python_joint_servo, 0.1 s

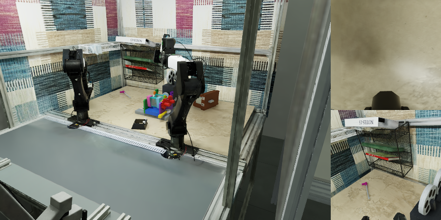R joints 44 56 56 -2 3 8, 274 -65 375, 76 65 -6, 64 -75 -16, 28. L joints 41 61 40 -62 2 23, 131 413 69, 9 5 -99, 32 -95 -2, 25. Camera -864 -705 576, 82 44 -37, 47 -88 0
right.servo_j([0.767, 0.978, 0.973, -0.032, 0.047, 0.142])
right.gripper.move(0.028)
left.servo_j([0.720, 1.068, 0.693, -1.085, 0.033, 0.395])
left.gripper.move(0.025)

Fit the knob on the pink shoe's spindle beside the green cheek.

right.servo_j([0.751, 1.022, 1.025, -0.094, 0.004, 0.251])
left.servo_j([0.637, 0.948, 0.695, -1.133, 0.059, 0.252])
left.gripper.move(0.011)
